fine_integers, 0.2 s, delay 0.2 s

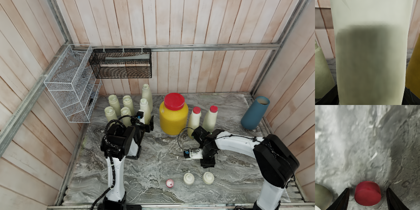R 250 -107 14, 1 1 -100, 100 -3 1, 58. L 485 218 95, 98 -21 -4, -21 -98 0, 84. Camera -139 101 911, 66 4 -75, 3 -100 -3
24954,-10732,1361,22521,21887,236,5790,48522,21781,9453,21503,-2229,20741,8442

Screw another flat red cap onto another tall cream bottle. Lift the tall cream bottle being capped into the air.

25002,-10728,1365,22521,21887,236,0,48519,21768,9647,21432,-2239,20815,2322
